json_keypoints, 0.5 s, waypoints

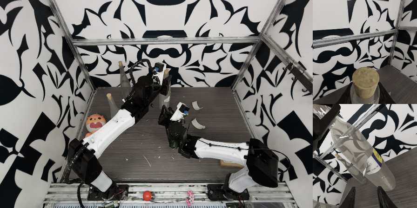R 326 5 290, 99 14 -1, 11 -79 -60, 31. L 423 8 416, 85 -53 -2, -53 -85 0, 31. Camera -129 54 887, 63 0 -78, 0 -100 -1
{"right": {"points": [206.7, -12.2, 291.3, 322.7, 25.3, 305.4, 328.3, -15.4, 274.4]}, "left": {"points": [321.5, 71.3, 418.2, 409.6, -14.0, 415.7, 436.7, 29.4, 415.8]}}

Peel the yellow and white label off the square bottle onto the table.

{"right": {"points": [252.2, -3.0, 293.3, 370.0, 30.3, 302.5, 372.6, -10.6, 270.8]}, "left": {"points": [322.6, 70.5, 416.1, 419.0, -1.6, 412.7, 429.6, 15.3, 412.8]}}
